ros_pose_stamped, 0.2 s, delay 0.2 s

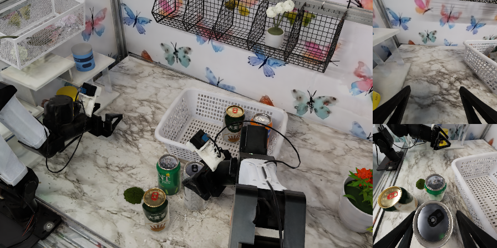R 264 -62 127, 4 82 -57, 100 -6 -1, 77. L 352 303 100, 96 -7 -26, -7 -100 4, 93. Camera -229 -328 823, 62 37 -69, 51 -86 0
right_pose: {position: {x: 0.2638, y: -0.0621, z: 0.1275}, orientation: {x: -0.647, y: -0.605, z: -0.334, w: 0.321}}
right_gripper: {position: 0.0770}
left_pose: {position: {x: 0.3523, y: 0.3030, z: 0.0997}, orientation: {x: 0.795, y: -0.015, z: 0.605, w: 0.035}}
left_gripper: {position: 0.0932}

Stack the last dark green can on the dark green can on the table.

right_pose: {position: {x: 0.2732, y: -0.0632, z: 0.1945}, orientation: {x: -0.732, y: -0.504, z: -0.373, w: 0.265}}
right_gripper: {position: 0.0780}
left_pose: {position: {x: 0.3524, y: 0.3029, z: 0.0998}, orientation: {x: 0.795, y: -0.015, z: 0.606, w: 0.035}}
